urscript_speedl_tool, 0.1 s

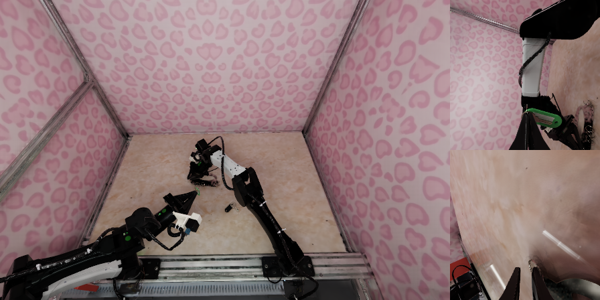R -194 864 525, -67 71 -19, 67 70 24, 12. L -120 621 308, 71 1 71, 21 95 -22, 1. Camera 885, -1 77 64, 100 1 0

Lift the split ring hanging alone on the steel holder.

speedl(in_tool([-0.001, -0.006, -0.005, 0.00, 0.00, 0.00]), a=5) # right
rq_move(220) # right
speedl(in_tool([0.000, 0.000, 0.000, 0.00, 0.00, 0.00]), a=5) # left
rq_move(255) # left
